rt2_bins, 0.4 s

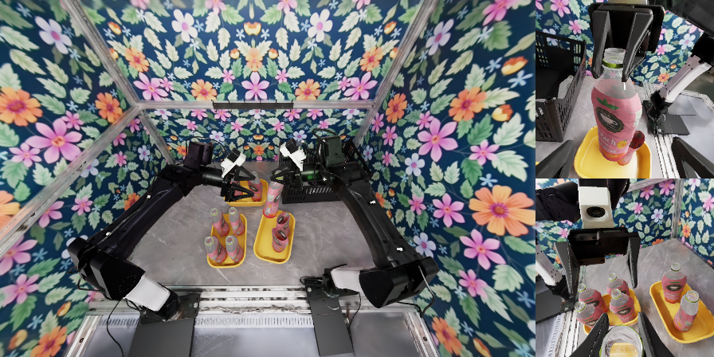R 295 -113 380, 23 93 -29, 92 -30 -24, 27. L 284 -29 354, -17 -95 -27, -96 10 26, 85. Camera -56 -50 803, 63 -7 -78, -11 -99 0

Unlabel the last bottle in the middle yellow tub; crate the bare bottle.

0 124 133 123 132 136 113 255 127 90 121 126 126 136 17
